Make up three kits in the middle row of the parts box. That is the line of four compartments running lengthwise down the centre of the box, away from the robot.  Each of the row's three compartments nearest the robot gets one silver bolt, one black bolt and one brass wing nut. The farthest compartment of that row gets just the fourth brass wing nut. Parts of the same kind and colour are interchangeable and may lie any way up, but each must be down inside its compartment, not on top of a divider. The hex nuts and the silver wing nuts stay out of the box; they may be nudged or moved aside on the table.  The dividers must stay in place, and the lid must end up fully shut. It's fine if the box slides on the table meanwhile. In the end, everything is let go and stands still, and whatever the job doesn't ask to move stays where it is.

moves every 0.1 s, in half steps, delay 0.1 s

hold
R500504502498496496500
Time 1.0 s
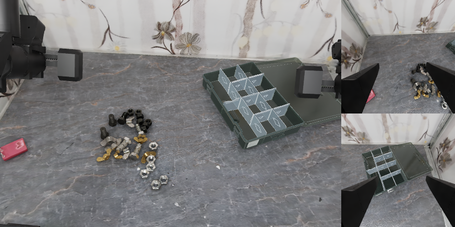C550 R593608366506567574600499492086 L440602377506564577599502490086

R501510506493492491500
R501512510491488487500
R501514510490484483500
R503518512488480481500
R503524514484478477500
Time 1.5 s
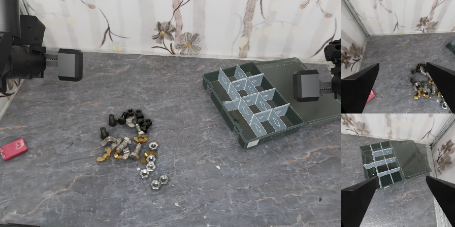C550 R593611367506571570599490502086 L440602377506564577599502490086

R503526516484474475500
R501530516482470473500
R503534516479466472500
R503536516477462470500
R504536518477460472500
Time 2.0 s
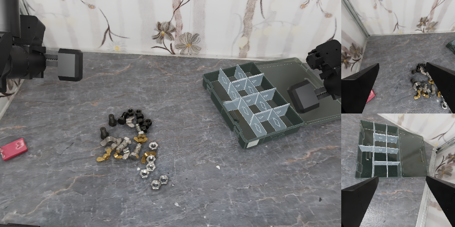C550 R593619371505581559591472531086 L440602377506564577599502490086

R503538516477458472500
R503540516478456474500
R505546514476454474500
R503546514476450476500
R503544512476450478500
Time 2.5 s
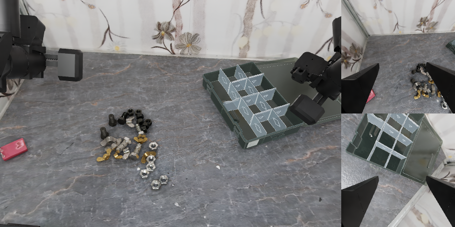C550 R594630374503590543564466569086 L440602377506564577599502490086

R503544512476450480500
R503546510476450482500
R503544508477450484500
R503542506479452488500
R501540506479452490500
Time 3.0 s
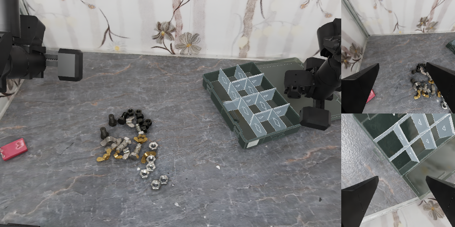C550 R595641376501597524522477595086 L440602377506564577599502490086

R502538504481454492500
R502536504483458491500
R502534502483462493500
R502532502486464497500
R502526500488468499500
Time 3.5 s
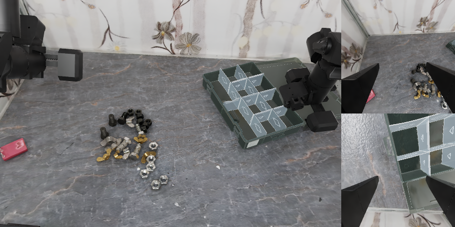C550 R595651376500600508485492599086 L440602377506564577599502490086

R500522500490474499500
R500516500492480499500
R500512500494484499500
R500506500496490500500
hold
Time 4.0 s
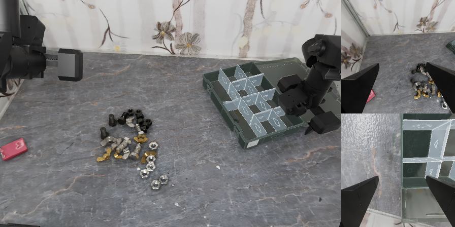C550 R596655376499600500467500594086 L440602377506564577599502490086

hold
hold
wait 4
L522528498490506501500
L573600484468522503500
L624680451442542507500
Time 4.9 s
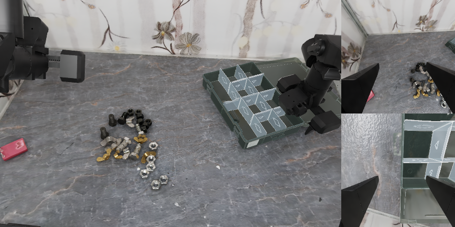C550 R596655376499600499466500594086 L444606377509567574599502486086

L639714410429550514500
L613688388435546520500
L566622410457532516500
L524550458483514508500
L505510492
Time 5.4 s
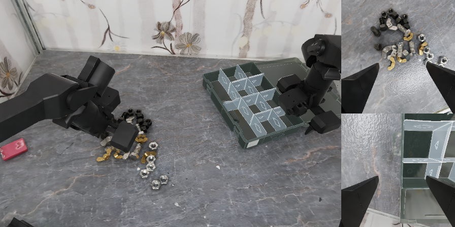C550 R596655376499600499466500594086 L469646357517594530589499453086

L498500500
hold
hold
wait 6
R500510502502500500460
R502518502502502500460
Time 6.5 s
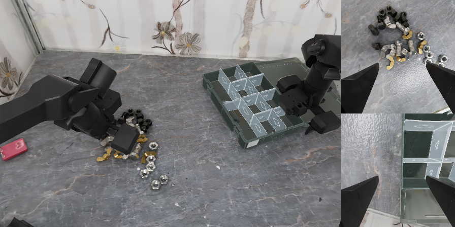C550 R596656376499600499466500594079 L469647356517594530588499453086

R502516500500500500460
R500512500500500500472
R500514502500500500494
R500516502
R500512500
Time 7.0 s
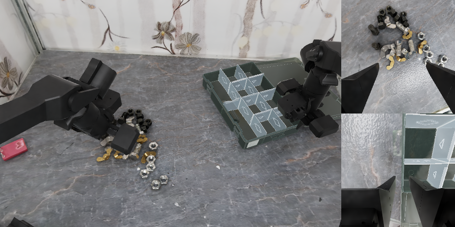C550 R596659376499600500466500594023 L469647356517594530588499453086

R500510500
R500510500
R500512500
R500510500
R500510502
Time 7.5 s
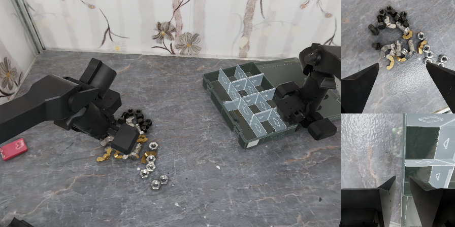C550 R596662376499600500466500594022 L469647356517594530588499453086

R500506502
R500506500
R498506500
R500510500
R498510502
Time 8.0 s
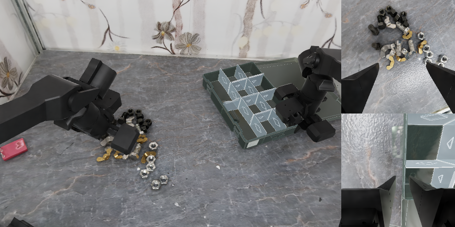C550 R596664376499600500466500594022 L469647356517594530588499453086

R500510500
R500508500
R498508500
R500508502
R500506502
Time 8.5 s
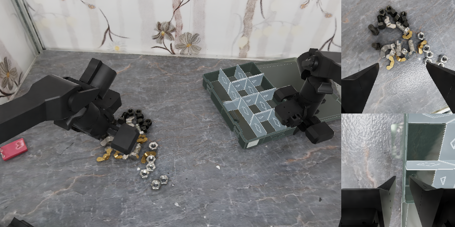C550 R596666376499600500466500594022 L469647356517594530588499453086

R500504500500500500478
R500500500500500500478
R500500500500500500492
hold
hold
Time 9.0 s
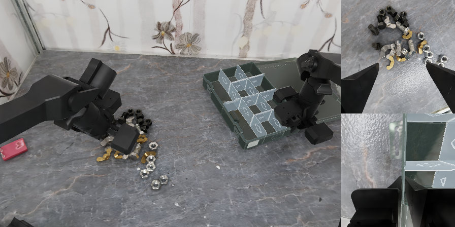C550 R596667376499600500466499594001 L469647356517594530588499453086

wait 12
R493500489 L496502504498498500490
R488502479 L495504508498496500490
R484504473498502500500 L493506513
R484502473 L493504513498496500500
R484502473500504500500 L493504513
R488502483 L495502508
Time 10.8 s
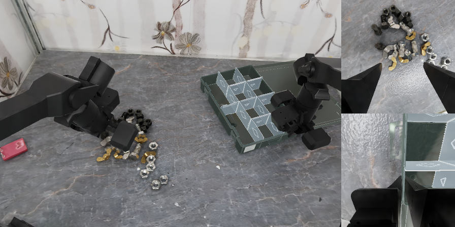C550 R593667371499600500467499595001 L467648359515594529590499456075

R490502483 L497504506500498502491
R486500477 L497504506498496502491
R484504473498502502500 L497504508
R484504473 L495504508498498500505
R486502473 L495506506
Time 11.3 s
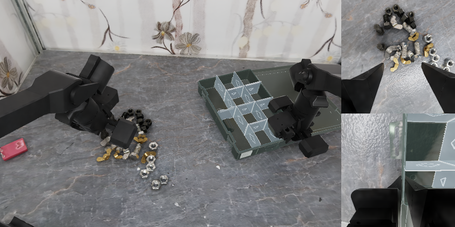C550 R590667366499600500469499595001 L466649360514595528591499458067

R483502471500502500500 L495504508500496500500
R484502473 L497504508
R488502483 L497502506
R488502481498502500500 L497502506498498500491
R486500477 L495504508498496500491
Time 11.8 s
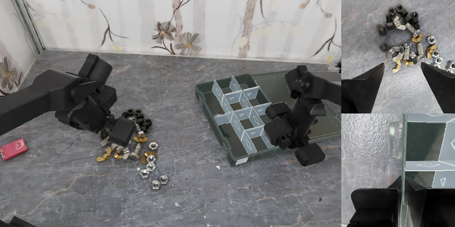C550 R586667360499600500471499596001 L465649362513595528591499459063

R484502473 L495504508
R484504473500502500500 L495504506498498500500
R486502475 L495504508498498500500
R484502473500502500500 L495504508498496500500
R485502471498502500500 L495504506
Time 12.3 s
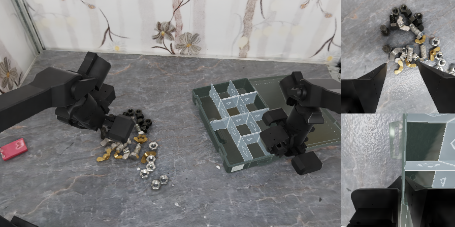C550 R582667354499600500472499596001 L464650364512595527592499462057

R488502481 L497504506
R488502479498502502500 L499504506498498500491
R486500477 L497504506498496502491
R486502473500504500500 L495504508
R484502473 L495504506
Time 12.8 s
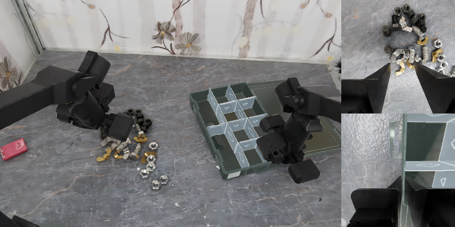C550 R579667349499600500474500597001 L463651366512596527593499464046

R483502471 L493504509498498500500
R486502473498502500500 L495504508
R484502473 L495502510498496500500
R488500481500502500500 L497502506
R490502479 L499502506500498500491
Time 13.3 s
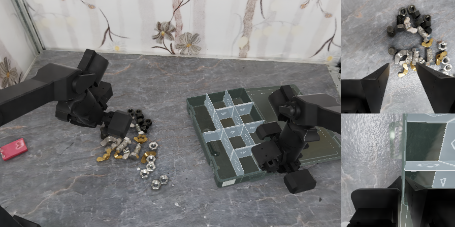C550 R575667342499600500475500597001 L461652368510596526594499466047

R488500477500504500500 L497504506500498500491
R484502473 L495504508498498500500
R484502473 L495504508498496500500
R484502475500502500500 L495504508
R486502473 L497504508
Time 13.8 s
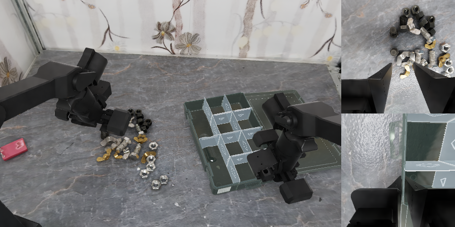C550 R572667337499600500477500597001 L460653369510596525595499468038

R486500473500502502500 L497502508498498500500
R488502481 L497502506
R488502481 L497502506500496500490
R486500477498502500500 L495504506500496500490
R483502471 L495506506
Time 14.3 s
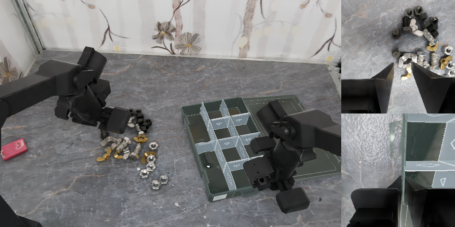C550 R569667332499600501479499598001 L459654371509597524595499470027

R483502471 L495504508498498500505
R486502473500504500500 L495504508
R486502473 L497504508498498502500
R484502473 L495506506498496502500
R488502477 L497504506
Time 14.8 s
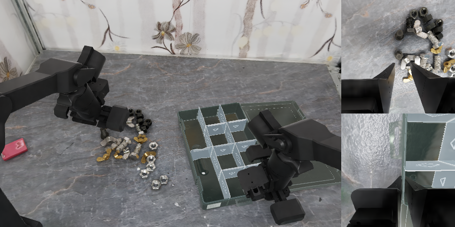C550 R564667325499600501481499598001 L458655373508597523596499472027

R490500479498502500500 L496504504
R488500477 L498508502
R486502473 L498510504
R483502471500502500500 L498512504
R485502471498504500500 L498508502498498500500
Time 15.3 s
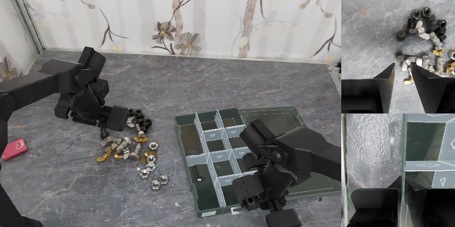C550 R561667320499600501482499598001 L457657374507597523596499473027

R486502473 L498510502
R486500475 L498510502
R488502481 L498508502
R493500491500502502522 L500504502
R500502496500502502522
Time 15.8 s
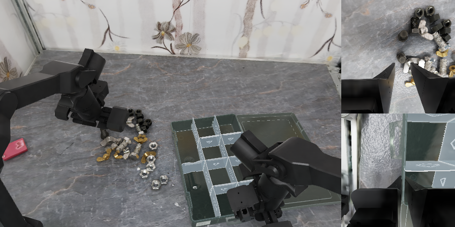C550 R558667314499600500484499599003 L457659374507597523597499474027

R502500498500500500518
hold
hold
hold
hold
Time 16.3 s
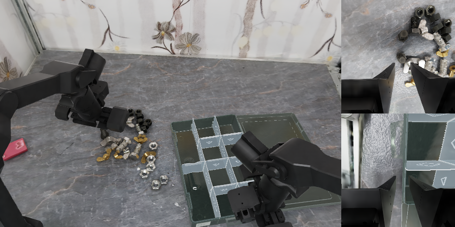C550 R558666314499600500484500599022 L457659374507597522597499474027

hold
R500492498
R500482498
R500476500
R500476502
R500482500
R500484500
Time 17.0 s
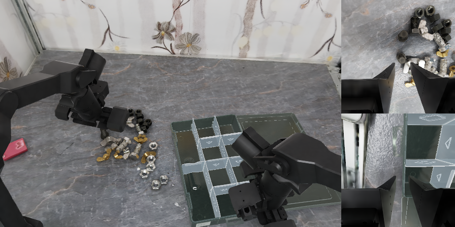C550 R558662314499600500484500599022 L457659375507597523597499474027

R500488500
R498488500
R500488502
R500486500
R500488500
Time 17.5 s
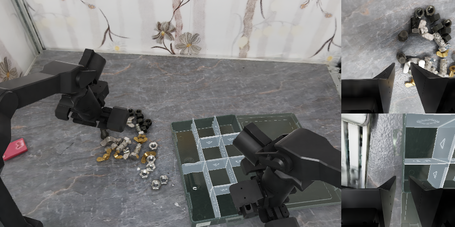C550 R558659314499600500484500599022 L457659375507597522597499474027

R500490500
R498490500
R500490500
R500490502
R500490502
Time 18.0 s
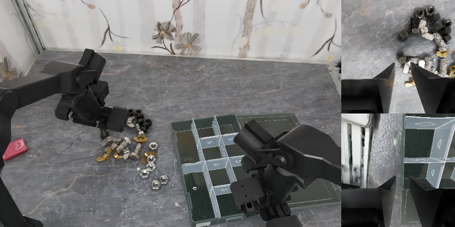C550 R558657314499600500484500599022 L457659375507597522597499474027

R498490500
R498488500
R500490500
R500490500
R500492500
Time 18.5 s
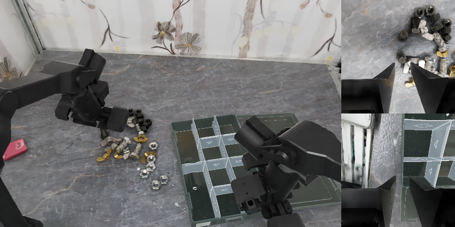C550 R558654314499600500484500599022 L457659375507597522597499474027

R500496500
hold
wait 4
R499498506500504502500
R499500516501514506500
R505504532501528510500
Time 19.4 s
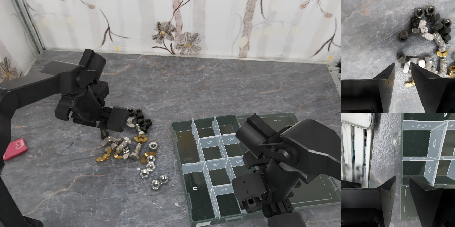C550 R558654314498600500486500599022 L457659375507597522597499474027

R508508549501540514500
R516510563504550518500
R525510576504558522500
R540508587506566524500
R554508594508572525500
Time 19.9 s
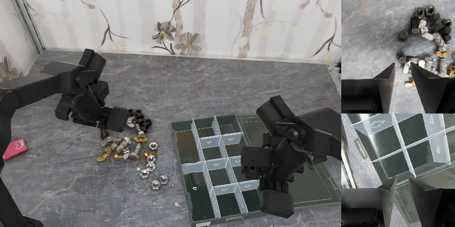C550 R562656329486599506527498596022 L457659375507597522597499474027

R570508594508574525500
R586508591510574525500
R602506583512572525500
R611504575514568525500
R616502560514564523500
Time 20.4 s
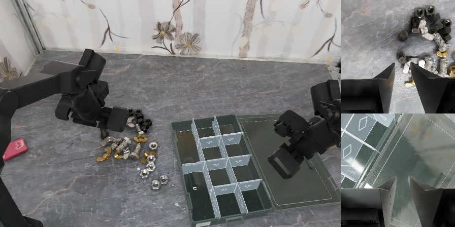C550 R585659353476592530583503555022 L457659375507597522597499474027

R612504544512558521500
R603502531512550517500
R588500520511540513500
R565500512509528509500
R541500506505518508500
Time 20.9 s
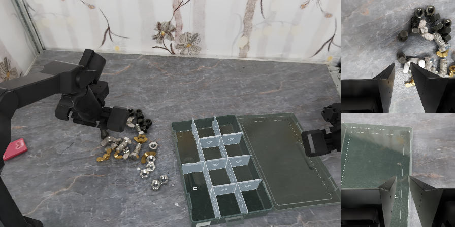C550 R607659360480586547597511520022 L457659375507597522597499474027

R516500503502508504500
hold
hold
hold
hold
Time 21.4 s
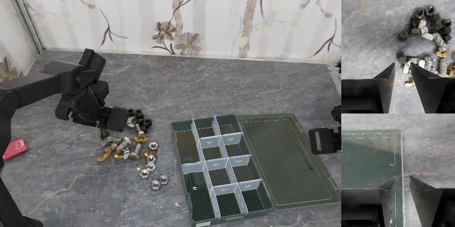C550 R610659361481585550598513515022 L457659375507597522597499474027

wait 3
L500510502500500500496
L501520506
L503524506
L503522506
L500518504
L500518504
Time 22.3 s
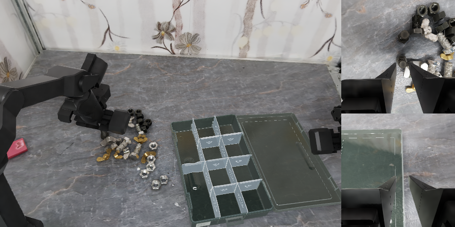C550 R610659361481585550598513515022 L457663376507597523597499474022

L500512502
L500510502
L500502502500500500494
L502502500500500500494
L502500502502500500489
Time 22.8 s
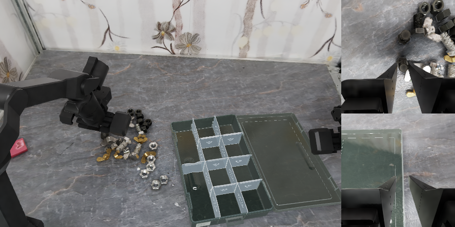C550 R610659361481585550598513515022 L457666376507597522597499474017

L500500500500500500491
L500500498500500500492
L500498500500500500493
L500500500500500500495
L500498500500500500495
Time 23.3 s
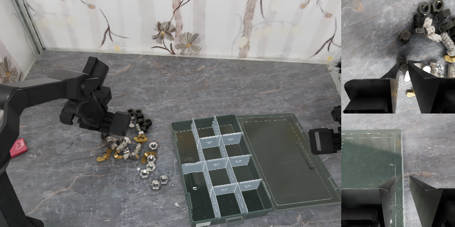C550 R610659361481585550598513515022 L457666376507597523597499474012

L500490500500500500504
L500480502
L500474500
L500470500
L502474498
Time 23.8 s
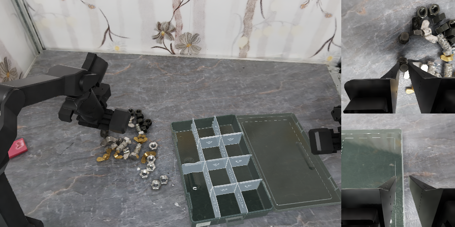C550 R610659361481585550598513515022 L457662376507597523597499474012

L502474498
L500472500
L500468500
L500470500
L500476500
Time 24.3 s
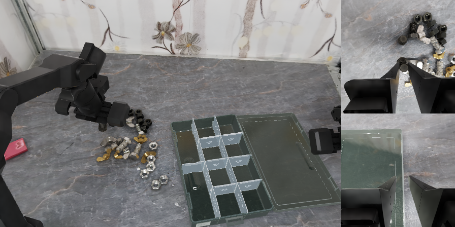C550 R610659361481585550598513515022 L457655376507597523597499474012

L500486500
L500494500
hold
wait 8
L510500499500504500500
L540496499498516500500
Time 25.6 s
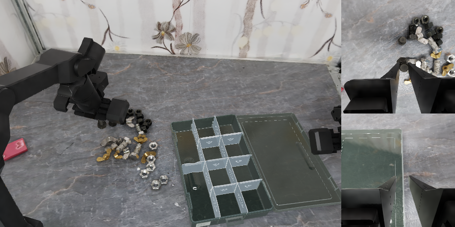C550 R610659361481585550598513515022 L458652376507597523597499474012

L582492497496530498500
L622486489496546496500
L654484474496558496500
L677482454494566497500
L688486427492572497500
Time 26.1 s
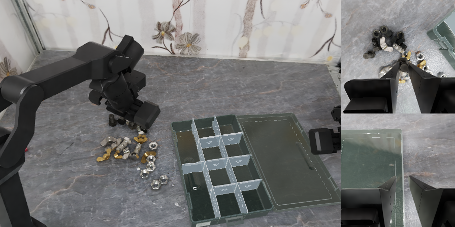C550 R610659361481585550598513515022 L485650373516598516582496443012

L692486401494576497500
L684488376494576497500
L668490359492574499500
L643492349492568499500
L616494351494562499500
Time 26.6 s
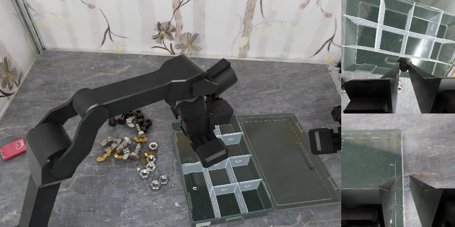C550 R610659361481585550598513515022 L530647344522598496531489405012

L587496366494552499500
L559500396496538498500
L531500437498522500500
L512502477500510500500
L501502494
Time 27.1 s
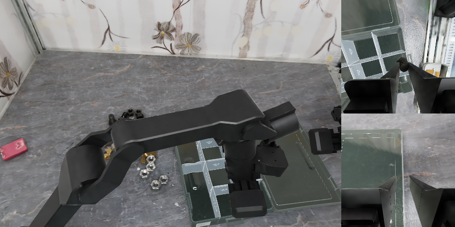C550 R610659361481585550598513515022 L546646318519597485497486401012

hold
hold
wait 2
L502512500
L502522500
L502528500
